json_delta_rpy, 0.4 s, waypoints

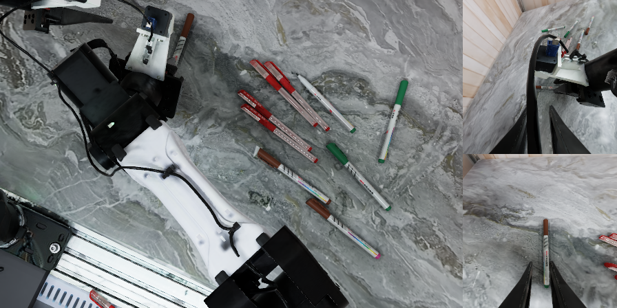R 322 187 56, 70 13 -70, 11 -99 -7, 24. L 333 261 160, 35 -72 -60, -93 -23 -27, 28. Camera 145 -10 746, 13 6 -99, 41 -91 0

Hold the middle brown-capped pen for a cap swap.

{"right": {"position": {"x": -6.2, "y": -25.1, "z": 45.7}, "rotation": {"roll": 2.6, "pitch": -2.7, "yaw": 4.8}, "grip": 0.27}, "left": {"rotation": {"roll": 0.0, "pitch": 0.1, "yaw": 0.0}, "grip": 0.32}}
